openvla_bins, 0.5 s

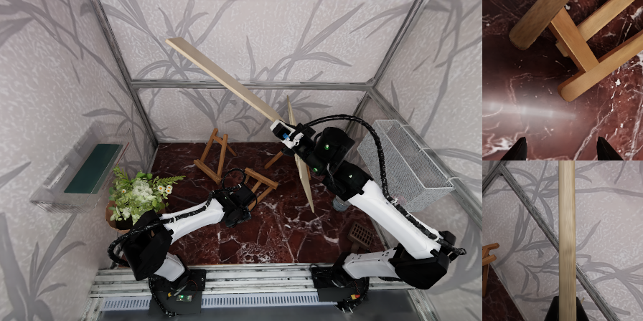R 123 -111 611, -51 -69 52, 60 -72 -35, 8. L -3 241 839, 19 39 90, 91 -41 -2, 54. Camera 876, 2 -65 -76

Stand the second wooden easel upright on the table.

128 128 128 128 128 128 0 130 117 134 85 76 108 151
